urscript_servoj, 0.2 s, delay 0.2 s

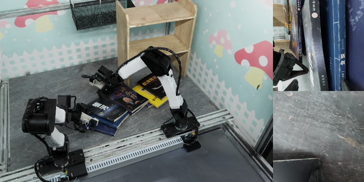R joints 45 116 72 -15 4 6, 345 29 30, 41 32 -85, 62 -78 1, 0. L joints -21 68 11 17 40 112, 204 114 63, 33 -80 -50, -29 42 -86, 55. Camera -726 236 1018, 70 -28 -66, -36 -93 1
servoj([0.7927, 2.0194, 1.2601, -0.2621, 0.0615, 0.0961]) # right
rq_move(255) # right
servoj([-0.3622, 1.1783, 0.1882, 0.2897, 0.7025, 1.9596]) # left
rq_move(103) # left

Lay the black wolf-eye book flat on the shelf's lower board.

servoj([0.7884, 2.0302, 1.1789, -0.2024, 0.0436, 0.0826]) # right
servoj([-0.3663, 1.1783, 0.1678, 0.3220, 0.6768, 1.9543]) # left
rq_move(100) # left
